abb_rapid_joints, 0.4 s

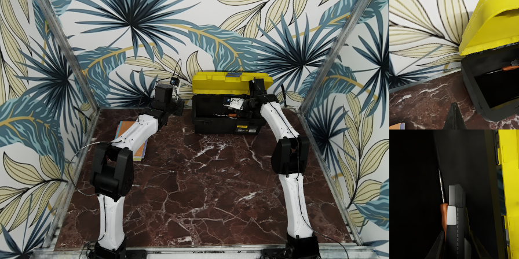R joints 7 149 145 -46 -13 -72, 637 -181 119, 58 31 -75, 82 -19 54, 31. L joints -19 119 101 -11 0 0, 581 106 219, 82 -29 -49, -33 -94 0, 0. Camera -116 48 897, 62 -2 -78, -1 -100 1
T_ROB_R: MoveAbsJ [7.0,148.9,144.5,-46.2,-12.8,-72.4], vmax, fine, tool0;
T_ROB_R: g_MoveTo 31.0;
T_ROB_L: MoveAbsJ [-18.8,118.7,100.8,-10.7,0.4,-0.3], vmax, fine, tool0;
T_ROB_L: g_MoveTo 0.0;

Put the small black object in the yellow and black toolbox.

T_ROB_R: MoveAbsJ [6.4,157.4,149.7,-45.1,-13.9,-72.9], vmax, fine, tool0;
T_ROB_R: g_MoveTo 0.0;
